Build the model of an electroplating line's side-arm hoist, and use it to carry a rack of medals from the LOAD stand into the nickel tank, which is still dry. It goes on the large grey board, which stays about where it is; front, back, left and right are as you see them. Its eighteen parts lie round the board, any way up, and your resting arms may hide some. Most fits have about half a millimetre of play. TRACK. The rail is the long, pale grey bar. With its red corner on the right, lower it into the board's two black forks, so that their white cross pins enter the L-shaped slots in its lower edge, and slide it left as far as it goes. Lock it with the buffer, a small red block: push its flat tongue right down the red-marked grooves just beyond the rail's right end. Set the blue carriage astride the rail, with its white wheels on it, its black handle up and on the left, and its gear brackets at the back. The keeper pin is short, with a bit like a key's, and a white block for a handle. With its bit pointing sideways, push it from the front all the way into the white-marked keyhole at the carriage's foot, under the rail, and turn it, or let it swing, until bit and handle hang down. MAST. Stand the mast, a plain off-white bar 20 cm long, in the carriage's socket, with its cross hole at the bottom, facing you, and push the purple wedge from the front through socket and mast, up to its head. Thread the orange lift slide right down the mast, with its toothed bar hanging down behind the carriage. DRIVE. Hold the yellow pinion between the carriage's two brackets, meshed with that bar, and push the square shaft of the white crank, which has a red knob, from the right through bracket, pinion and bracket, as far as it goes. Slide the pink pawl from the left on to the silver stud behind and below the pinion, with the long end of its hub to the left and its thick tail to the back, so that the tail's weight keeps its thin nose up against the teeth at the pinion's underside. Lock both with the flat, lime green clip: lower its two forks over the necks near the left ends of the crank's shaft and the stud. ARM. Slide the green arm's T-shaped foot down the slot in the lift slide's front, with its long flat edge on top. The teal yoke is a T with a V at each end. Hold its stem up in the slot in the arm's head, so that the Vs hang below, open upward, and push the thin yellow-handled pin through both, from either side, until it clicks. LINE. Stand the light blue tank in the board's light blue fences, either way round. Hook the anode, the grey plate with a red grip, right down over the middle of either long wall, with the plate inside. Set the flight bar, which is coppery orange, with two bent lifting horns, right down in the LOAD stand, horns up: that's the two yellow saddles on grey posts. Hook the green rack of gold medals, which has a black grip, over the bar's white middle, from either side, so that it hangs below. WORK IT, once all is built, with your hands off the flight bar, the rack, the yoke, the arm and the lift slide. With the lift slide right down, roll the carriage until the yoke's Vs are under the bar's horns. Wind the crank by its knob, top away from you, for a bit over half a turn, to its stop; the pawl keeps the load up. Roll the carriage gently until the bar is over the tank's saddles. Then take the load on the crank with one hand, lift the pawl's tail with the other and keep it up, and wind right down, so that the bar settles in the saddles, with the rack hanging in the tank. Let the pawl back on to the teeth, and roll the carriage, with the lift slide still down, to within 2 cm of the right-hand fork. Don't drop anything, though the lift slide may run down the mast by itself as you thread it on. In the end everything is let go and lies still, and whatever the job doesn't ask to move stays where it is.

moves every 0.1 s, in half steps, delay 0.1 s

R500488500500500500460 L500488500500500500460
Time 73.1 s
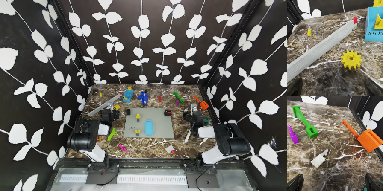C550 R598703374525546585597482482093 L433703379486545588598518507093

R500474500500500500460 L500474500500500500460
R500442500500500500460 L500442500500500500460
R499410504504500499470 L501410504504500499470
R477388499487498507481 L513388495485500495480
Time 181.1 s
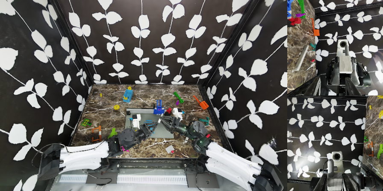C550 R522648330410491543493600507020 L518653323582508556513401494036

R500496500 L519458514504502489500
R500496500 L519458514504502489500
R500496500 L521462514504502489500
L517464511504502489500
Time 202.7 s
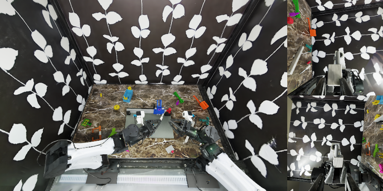C550 R537650327412491547494600507030 L523650328583507556512401495021

R534564546482514475500 L522552536506482538490
R527554541485512477500 L517546531508484535490
R529552541485510477500 L513548530508486535490
R532546542487512478500 L513550530508486537490
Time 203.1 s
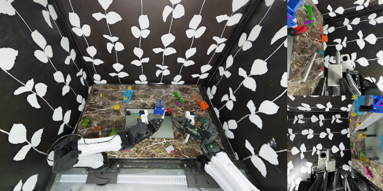C550 R543661334417507555504600495030 L527658333576520562529404495021

R534536544489512480500 L512548528508486537490
R536540543488512480500 L510552527508486539490
R540542543486510481500 L506554527511486541490
R539540539488510480500 L507552523510488539490
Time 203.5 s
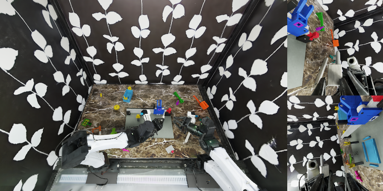C550 R549671341423521560513597482030 L530666338567530567544411496021

R540546532486508483500 L507554523511490541490
R541550528484506483500 L505554522509490541490
R540548526483506485500 L502550520509490541490
R537552519481504488500 L500554520509490543490
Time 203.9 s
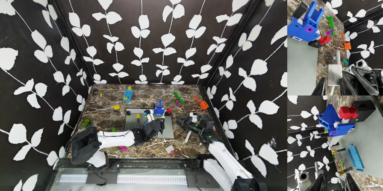C550 R557681346430536562518593467030 L532674342558540572560420496021

R535558509479504490500 L498556521512492545490
R531554503480502492500 L498554517511492543490
R523560491478500492500 L494556518510492545490
R514568479474498495500 L494554518510492545490
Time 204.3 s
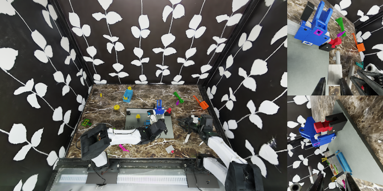C550 R563693347435548559520586452030 L533682346547547575573432497021

R509564476475498497500 L493550516509494543490
R506548480482498500500 L489560517511494549490
R501526485490496500500 L488568519512494555490
R500510492 L486574521513494561490
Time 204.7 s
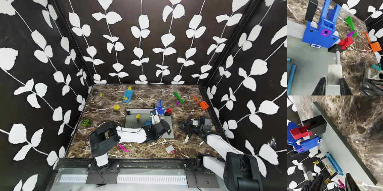C550 R564701344436555554520579442030 L533690349536552578585447497021

R499504494 L482576522514494565490
R499504494 L478570521514494563490
R497504495 L477560517513496559490
R497504497 L476544513511496549490
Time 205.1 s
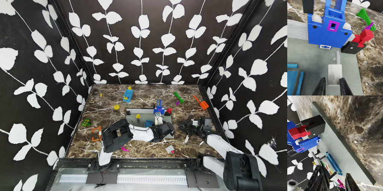C550 R565701344436555553521579442030 L533701353520556581595470497021

L476536511509496543490
L478530511508498537490
L478530511507498533490
L479526507506498529490
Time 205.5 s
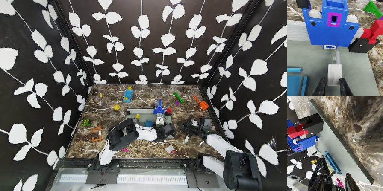C550 R564702343435556552521579442030 L532706355511556582599485497020

L481522506506498527490
L484518510505498525490
L482518512505498523490
L481520514505498523490
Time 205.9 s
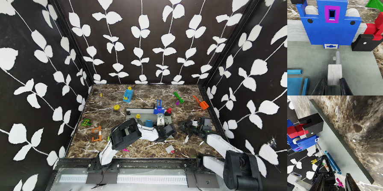C550 R564702343435556552521579442030 L532708356508555583600492496021

L478518511505498522490
L481514508504498520490
L484510503503498516490
L486508503503496514490
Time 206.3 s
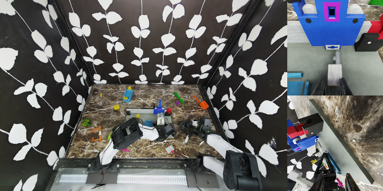C550 R564702343435556552521579442030 L532710357506555583600496496021

L484510501503496514490
L484510501503496514490
L484510499503498512490
L489506498502498508490
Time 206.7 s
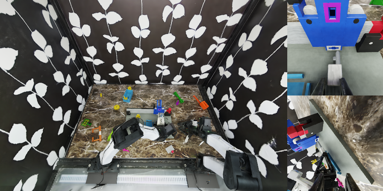C550 R564702343435556552521579442030 L531710358503555584600499497021

L494502499
L496504499
hold
hold
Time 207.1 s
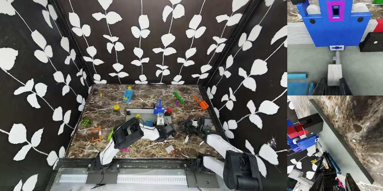C550 R564702343435556552521579442030 L530711358501554584600502498021

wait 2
L500502502
L501502504
L499502506
L500502510498500498490
L500500510
L502500508
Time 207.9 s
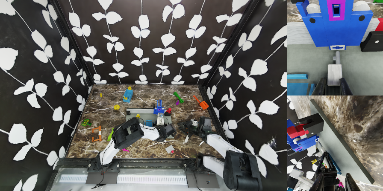C550 R564702344435556552521579442030 L529711359500554584600503498021

L505500505
L507500503
L507498503
L507498503
L507498503
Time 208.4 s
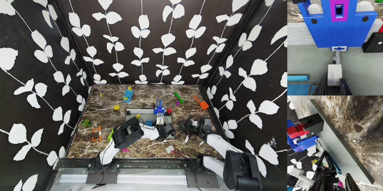C550 R564702344435556552521579442030 L529711359500554584600503498021

L506498501
L506498501
L504498499
hold
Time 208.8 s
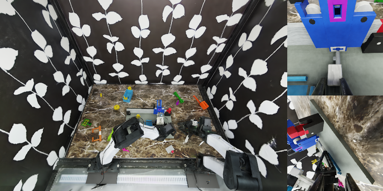C550 R564702344435556552521579442030 L529711359501555584600502498021

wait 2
L500500502
L501500506
L502500508
L500500510
L500502510
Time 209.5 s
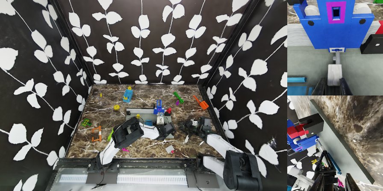C550 R564702344435556552521579442030 L530711360501555584600501498021

L500502510498500498490
L499502506
L499502504
hold
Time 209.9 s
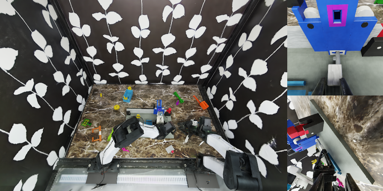C550 R564702344435556552521579442030 L530711361501555583600501498021

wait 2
L500500508500500500509
L501500516
L501500524
L502502526
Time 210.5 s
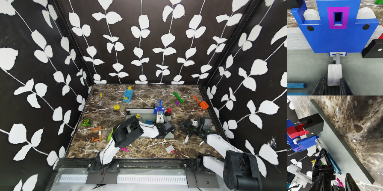C550 R564702344435556552521579442030 L530711363501555583600501498021

L502502518
L501502514
L501500514
L501500514
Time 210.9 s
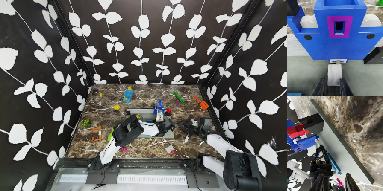C550 R564702344435556552521579442030 L530711366501556583600500498021

L499496516504498499500
L498492517506496499500
L499492513506496499500
L498492511506496499500
